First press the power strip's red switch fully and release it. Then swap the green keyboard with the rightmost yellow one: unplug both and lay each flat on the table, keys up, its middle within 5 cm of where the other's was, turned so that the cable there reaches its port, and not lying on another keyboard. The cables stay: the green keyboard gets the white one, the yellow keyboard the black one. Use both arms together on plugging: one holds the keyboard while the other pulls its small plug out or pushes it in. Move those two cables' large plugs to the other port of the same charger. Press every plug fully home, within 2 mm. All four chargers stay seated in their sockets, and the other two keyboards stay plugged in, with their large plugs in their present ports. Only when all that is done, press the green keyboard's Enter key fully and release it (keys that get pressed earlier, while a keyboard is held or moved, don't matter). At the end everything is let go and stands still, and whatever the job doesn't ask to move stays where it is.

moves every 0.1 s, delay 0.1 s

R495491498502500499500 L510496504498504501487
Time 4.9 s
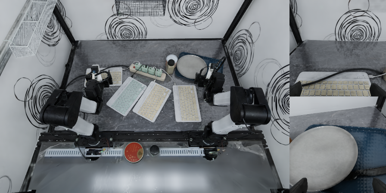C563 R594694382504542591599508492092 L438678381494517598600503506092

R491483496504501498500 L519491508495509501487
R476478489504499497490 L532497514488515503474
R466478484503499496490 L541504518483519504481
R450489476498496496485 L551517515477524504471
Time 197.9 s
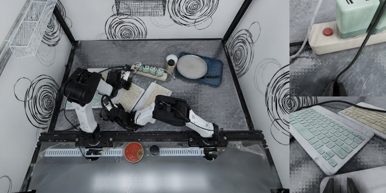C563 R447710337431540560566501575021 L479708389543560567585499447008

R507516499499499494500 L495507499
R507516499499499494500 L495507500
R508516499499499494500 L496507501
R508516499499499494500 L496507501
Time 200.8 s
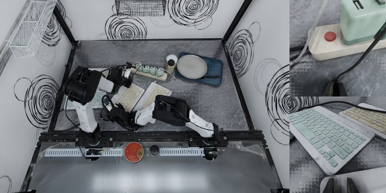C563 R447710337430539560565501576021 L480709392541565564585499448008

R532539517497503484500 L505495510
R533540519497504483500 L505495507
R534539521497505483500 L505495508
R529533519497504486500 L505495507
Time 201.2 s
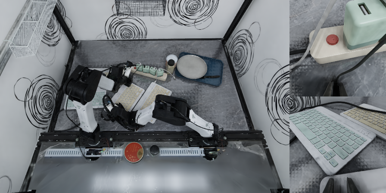C563 R447710337428539558563501577021 L480709393540566564586499448008

R524526517498504489500 L505495507
R520519515498504491500 L504496505
R515513514498503494500 L503497504
R516514514498504493500 L503497503
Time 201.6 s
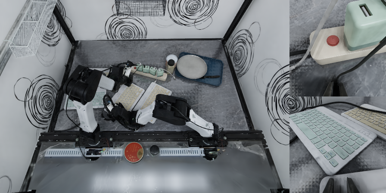C563 R447710337427539557562501578021 L480709394539566564586500449008

R517515514498504492500 L503497503
R517516514498504492500 L503497503
R517515514498504492500 L503497503
R517515514498504492500 L503497503
R517515514498504492500 L503497503
R517515514498504492500 L503497503
R517515514498504492500 L503497502
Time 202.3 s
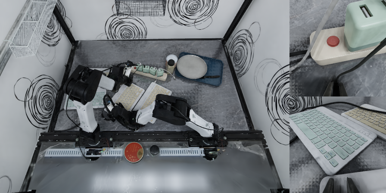C563 R447710337427539557562501579021 L480709394538566564586500449008

R517515514498504492500 L502497501
R517515514498504492500 L502497501
R517515514498504492500 L502497501
R517516514498504492500 L502497501
R517515514498504492500 L501498501
R517515514498504492500 L501498501
R517516514498504492500 L501498501
R517516514498504492500 L501498501
R517515514498504492500 L501498501
R517515514498504492500 L501498501
R517515514498504492500 L501498501
R500500500500500500500 L500500500500500500492
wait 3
R507515499496501491500
R513529497493501483500
R519529505494504482500
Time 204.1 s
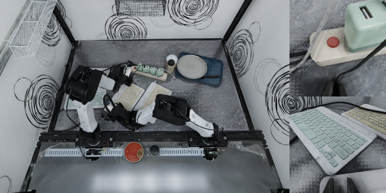C563 R447710337428539557562501578021 L481709394538566565586500449008

R525530513495505483500
R530530520497507484500
R535531526498509484500
R536531528498509484500
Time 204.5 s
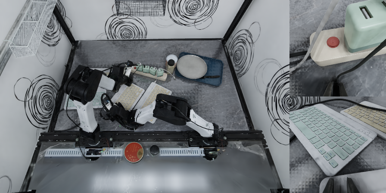C563 R447710337429542557563501578021 L481709394538566565586500449008

R537530529498509484500
R539530530498508484500
R539530529498508485500
R538528528499508485500
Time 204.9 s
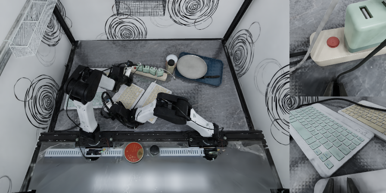C563 R448710339430543557563501577021 L481709394538566565586500449008

R537528527499508486500
R535528525499508486500
R534528523499508486500
R525523515498506488500
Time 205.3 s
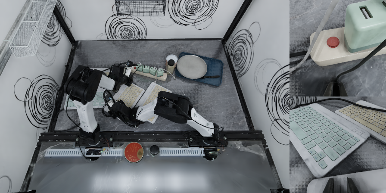C563 R449710341430543557563501577021 L481709394538566565586500449008

R516518507498504490500
R509513500498502493500
R503510493498500494500
R503510494498500494500
R503510495498500494500
R504510496498500495500
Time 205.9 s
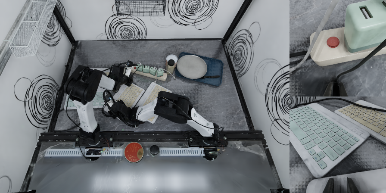C563 R449710341430543557564500577021 L481709394538566565586500449008

R504510496498499495500
R504510496498499495500
R504510496498499495500
R504510495498499495500
R504510495498499495500
R504510495498499495500
R504510496498499495500
R504510496498499495500
R504510496498499495500
R504510495498499495500
R502500498499500497500
R501490502500500500500
R500482494498500499500
R500473485496500498500
R501474475494499494488
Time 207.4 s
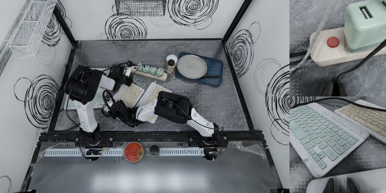C563 R450710341431545557564500577021 L481709394538566565586500449008

R502475468493499493488
R500479461492499493490
R499482458492499494500
R494481460492498498493
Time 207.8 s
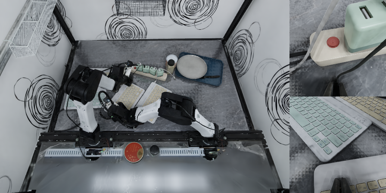C563 R452710334439556555565497576004 L481709394538566565586500449008

R491481460492497501500
R491485466493497502500
R491490469494495502500
R493496472494494501500
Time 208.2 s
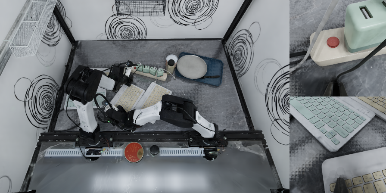C563 R453710329443561556568496573000 L481709394538566565586500449008

R495502474494494500500
R497503478495494500500
R500503482496495499500
R502503486496495498500
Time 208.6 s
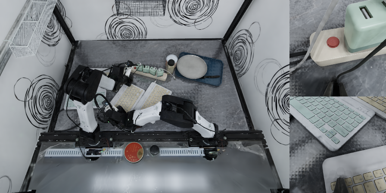C563 R453710329443561556569497573000 L481709394538566565586500449008

R504503489497496498500
R506504491497496498500
R508504494497496498500
R509504497497497497500
R511504499497497496500
R512504500497497495500
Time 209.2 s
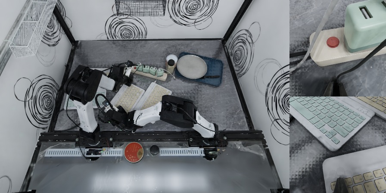C563 R453710329442560556569498573000 L481709394538566565586500449008

R514504502497497495500
R515505505498498494500
R517505508499499494500
R516505507500500494500
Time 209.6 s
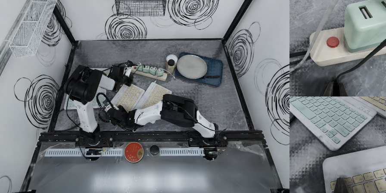C563 R453710329440560553567501574000 L481709394538566565586500449008

R516505507500500494500
R507503493498498495500
R498502480497495497500
R498492480497496497500
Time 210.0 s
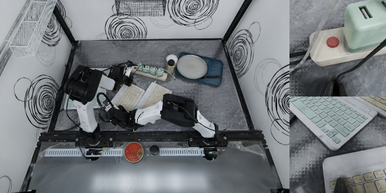C563 R453710329440560552566501575000 L481709394538566565586500449008

R499483483497497497500
R485466493501497509514
R471449503504498522507
R469448511506498525507
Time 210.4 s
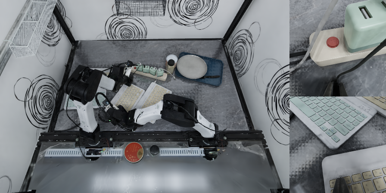C563 R454710329442562553567498574005 L481709394538566565586500449008

R467448517508498526500
R470454522509499523507
R475459528509500519505
R480466526508501516505
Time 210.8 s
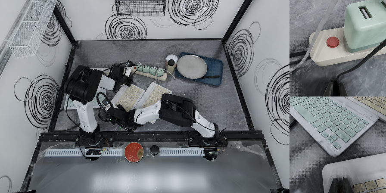C563 R451710332438557554565500576011 L481709394538566565586500449008

R484474524507501512500
R487482518505501510500
R490490513503501507500
R492494510502500505500
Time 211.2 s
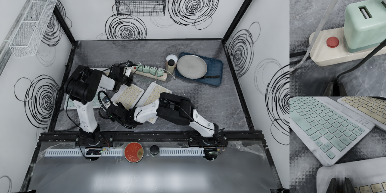C563 R450710336436553556566500576014 L481709394538566565586500449008

R494499509502500503500
R498503507501500501500
R501509506500500498500
R502509506
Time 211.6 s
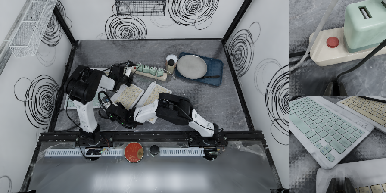C563 R449710336435551557566500575014 L481709394538566565586500449008

R501509506
R501509505
R501509505
R502509505
R502509505
R502509505
R502509505
R502509505
R502509505
R502509505
R502509505
R502509505
R501500503500500499500 L502500502
R501492502 L504500505
R505473498501501503500 L506499507
R509454494501501505500 L508499509
R518449486501501505500 L507499507500500500514
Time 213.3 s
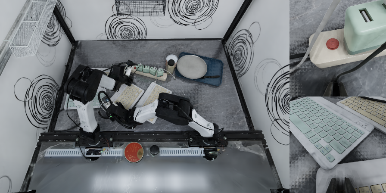C563 R450710336436552557566499575014 L481709395538566564586500449008

R521444480501501507500 L505499505500500500505
R520446476501501510505 L504499503500500500516
R515445473501500513505 L502499503501499499509
R509454476501500513505 L501494503501499499518
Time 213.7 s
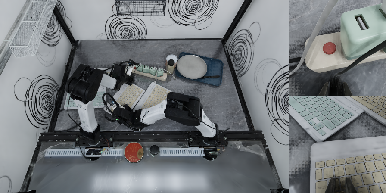C563 R463710330442559555566494575018 L483709396538567564585501448021

R503463479501499512500 L500488504501499499512
R494463487501500514500 L499472500503500498507
R488462492501500514500 L497457495505501496500
R486462494501499513500 L493459488502502496500
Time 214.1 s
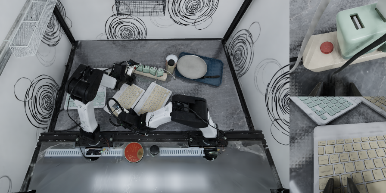C563 R468710325443560555566493575021 L483708395538569562585500448036

R486462495501499513500 L491463485500504495500
R486462494501499513500 L487477482495504496500
R486462495501499513500 L483488478492505497500
R485462496501499513500 L481496476490504499500
